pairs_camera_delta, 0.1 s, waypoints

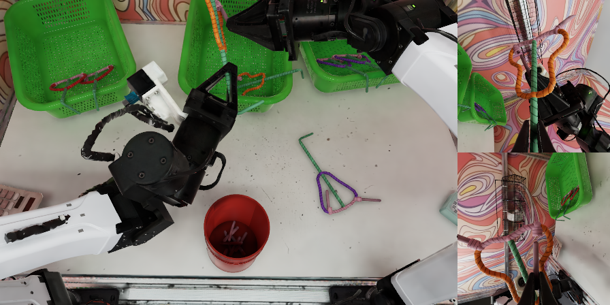R 12 -190 479, -94 -7 34, 29 38 88, 4. L -1 -113 465, 39 -89 23, 21 -16 -97, 7. Camera 690, 3 -45 -89

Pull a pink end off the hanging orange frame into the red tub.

R: position x=+0 y=+16 z=-22 rotation rx=-0.9 ry=-2.2 rz=-2.4 grip=-3 | L: position x=-13 y=-5 z=+11 rotation rx=-1.7 ry=-2.1 rz=-3.2 grip=-2
